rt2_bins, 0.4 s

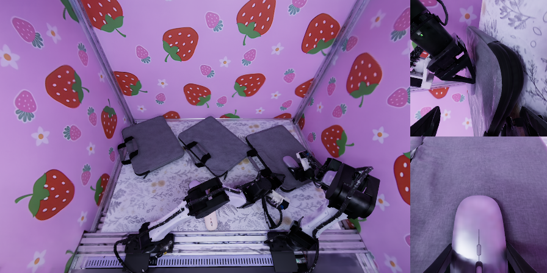R 343 -423 46, 73 30 -61, 38 -93 0, 58. L 256 -306 56, 47 -84 -25, -13 22 -97, 92. Camera -123 63 879, 64 0 -77, -1 -100 -1

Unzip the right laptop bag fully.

0 128 128 128 128 128 128 115 133 130 128 129 129 129 1
